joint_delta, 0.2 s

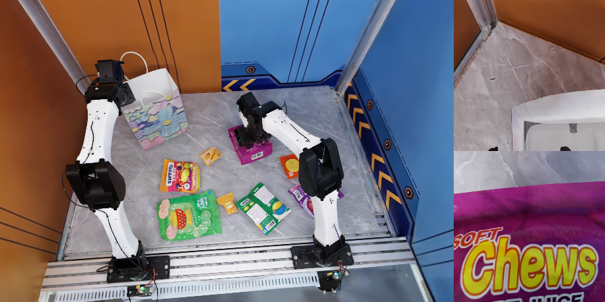R joints 27 122 104 -58 2 10, 426 -101 98, 25 8 -96, 28 -96 0, 72. L joints 2 118 120 -52 -15 -18, 535 364 250, 62 29 -72, 43 -90 1, 39. Camera -125 19 954, 51 -3 -86, -7 -100 -1

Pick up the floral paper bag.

R472569566496479421498 L505501491511502509461
